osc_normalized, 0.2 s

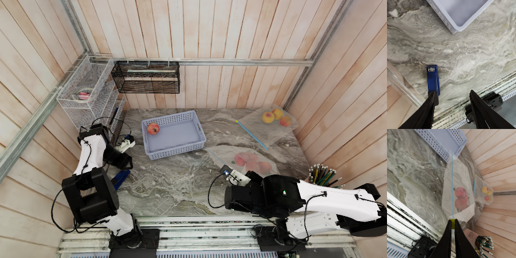R 142 -117 271, 69 2 -72, 59 -60 54, 7. L 278 372 142, 10 -22 -97, -45 -88 16, 60. Camera -117 72 882, 63 -2 -77, -2 -100 1

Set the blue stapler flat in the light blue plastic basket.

[0.000, -0.004, -0.002, 0.000, 0.000, 0.000, 1.00, -0.024, 0.081, -0.006, 0.036, -0.037, -0.008, -0.33]
